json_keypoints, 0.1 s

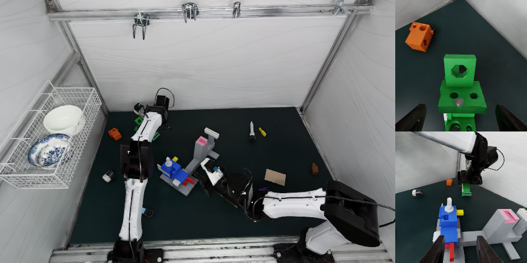R 257 62 189, 71 69 -16, 70 -70 10, 38. L 580 317 86, 42 54 -73, 80 -59 2, 88. Camera -129 82 875, 64 -2 -77, -4 -100 -1
{"right": {"points": [172.2, -20.9, 208.3, 236.5, 82.1, 186.4, 277.7, 41.2, 192.3]}, "left": {"points": [530.2, 252.7, 174.1, 623.8, 285.4, 87.7, 537.1, 349.6, 85.3]}}

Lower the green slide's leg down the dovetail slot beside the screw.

{"right": {"points": [172.1, -21.0, 208.5, 236.2, 82.4, 186.6, 277.9, 40.9, 192.5]}, "left": {"points": [528.4, 251.6, 170.8, 620.4, 287.5, 83.8, 533.0, 351.3, 85.0]}}
